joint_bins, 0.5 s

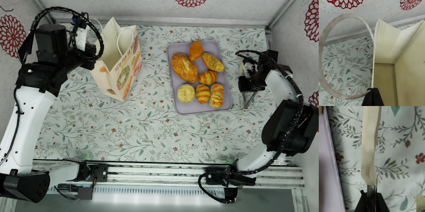R joints -14 113 79 -50 -4 -17, 388 -383 47, 17 3 -98, 8 -100 -2, 11. L joints -8 83 84 -40 7 7, 409 229 300, 75 -22 -63, -31 -95 -3, 2. Camera 35 1 874, 29 0 -96, 2 -100 1

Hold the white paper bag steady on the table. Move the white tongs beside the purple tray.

128 131 123 136 128 129 14 139 126 115 133 150 147 0
